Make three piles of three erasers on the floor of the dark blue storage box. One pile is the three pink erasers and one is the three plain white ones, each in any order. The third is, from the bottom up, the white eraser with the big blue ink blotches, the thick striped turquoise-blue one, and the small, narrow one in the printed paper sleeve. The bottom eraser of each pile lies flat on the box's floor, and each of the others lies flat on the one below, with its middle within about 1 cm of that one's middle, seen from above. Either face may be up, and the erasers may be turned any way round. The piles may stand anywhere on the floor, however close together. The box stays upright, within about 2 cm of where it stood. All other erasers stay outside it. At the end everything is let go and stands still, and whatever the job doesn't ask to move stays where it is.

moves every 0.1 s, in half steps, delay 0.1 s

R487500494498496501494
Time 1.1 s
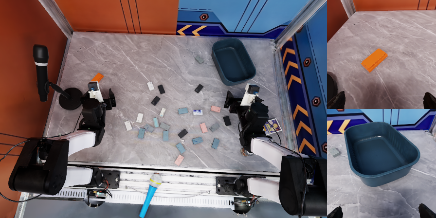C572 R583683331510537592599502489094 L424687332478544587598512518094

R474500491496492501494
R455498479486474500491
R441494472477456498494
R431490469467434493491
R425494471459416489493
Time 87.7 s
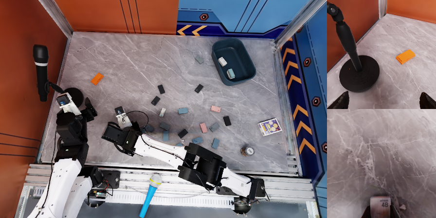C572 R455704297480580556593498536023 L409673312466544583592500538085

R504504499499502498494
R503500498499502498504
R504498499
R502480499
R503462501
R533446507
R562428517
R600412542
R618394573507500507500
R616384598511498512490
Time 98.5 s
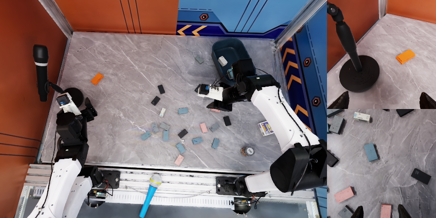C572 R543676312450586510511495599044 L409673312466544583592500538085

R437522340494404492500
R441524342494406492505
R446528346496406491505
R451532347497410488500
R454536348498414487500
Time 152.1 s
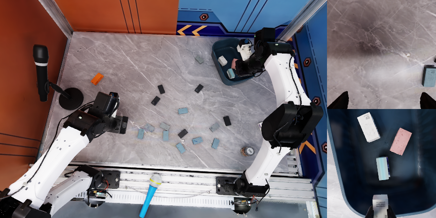C572 R584682356497596529598498517015 L449682294503598521599501484086

R489496541518484502500
R492490534516490502500
R493490529513494501500
R494492523511494502500
R493492522509494503500
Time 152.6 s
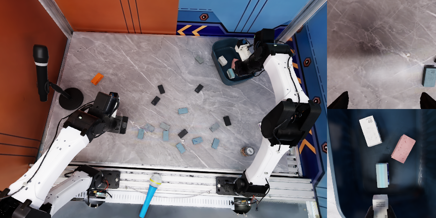C572 R584684358495595532597497523015 L449682294503598521599501484086

R493494522508494502500
R494494521508496502500
R495492518508496502500
R496488515508498502500
R496488512507498500500
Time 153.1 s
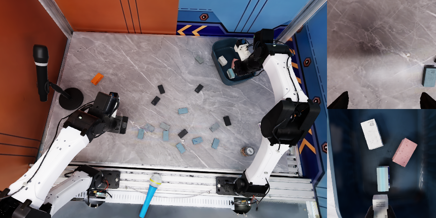C572 R583684360494594533597498525015 L449682294503598521599501484086

R498490508
R499490503
R498492501
R498492501
R498492501
R500492500
R500494500
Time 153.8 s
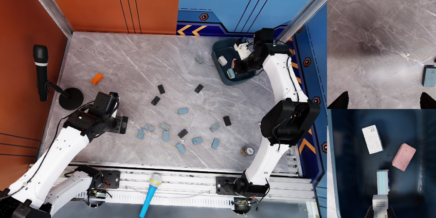C572 R583684361493593535597497525015 L449682294503598521599501484086

R502494499
R502494499
R502496499
R502496499
R502496499
R502496499
R502496499
R502496499
R502496499
R502496499
R500504507
R500514514
R500538522
R501568526
R500588522
R500598514493500500500
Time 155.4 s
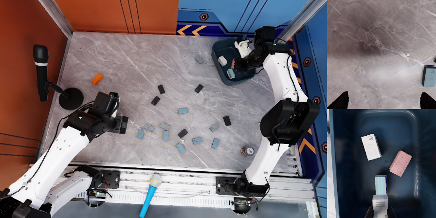C572 R583683364494592539597496525016 L449682294503598521599501484086

R499586506491500501500
R497574499493500500500
R497560499494500502500
R498556497491500501500
R497550495491500501500
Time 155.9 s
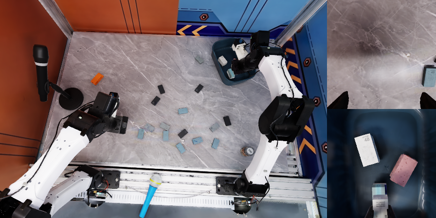C572 R583690366494592539597496525016 L449682294503598521599501484086

R497548495491500501500
R497548495491500501500
R497548495491500501500
R497544495491500501500
R497530492494500502500
R498514494
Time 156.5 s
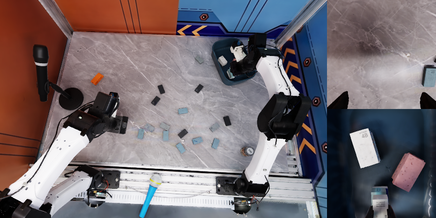C572 R583695366493593536597497526016 L449682294503598521599501484086

hold
R498494501
R498494501
R500494500
R500494500
R500494500
R500494500
R500494500
R500494500
R500494500
R500494500502500499522
R500494500502500499522
